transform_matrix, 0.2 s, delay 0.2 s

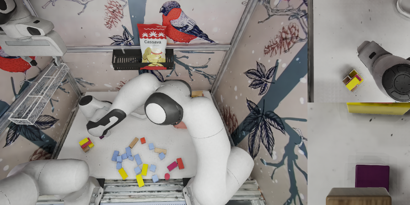R 330 274 92, 1 1 -100, 71 71 1, 30. L 339 353 578, -3 0 -100, -1 -100 0, 78. Camera -120 -58 881, 65 0 -76, -1 -100 0
right matrix: -0.705 0.709 0.006 0.330 0.709 0.705 0.008 0.274 0.002 0.010 -1.000 0.092; gripper: 0.030
left matrix: 1.000 -0.015 -0.027 0.339 -0.015 -1.000 0.001 0.353 -0.027 -0.001 -1.000 0.578; gripper: 0.078

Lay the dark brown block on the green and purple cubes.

right matrix: -0.683 0.730 -0.002 0.336 0.730 0.683 0.002 0.288 0.003 0.000 -1.000 0.060; gripper: 0.023
left matrix: 1.000 -0.015 -0.027 0.339 -0.015 -1.000 0.002 0.353 -0.027 -0.001 -1.000 0.578
